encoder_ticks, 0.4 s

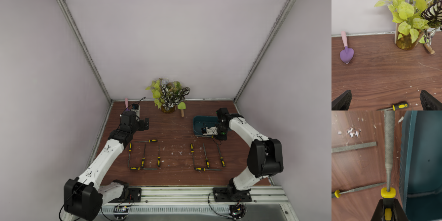R joints 4 94 70 -58 0 -77, 320 -277 91, 12 1 -99, 98 -14 12, 14. L joints -17 68 56 -21 -6 -6, 366 216 238, 82 -14 -56, -14 -99 3, 93. Camera -126 50 897, 65 1 -76, 0 -100 -2
2099,3123,2841,1386,2053,1171,14,1859,2824,2680,1808,1984,1985,93

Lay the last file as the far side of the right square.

2122,3060,2661,1630,2050,1106,0,1752,2862,2682,1777,1939,1946,93
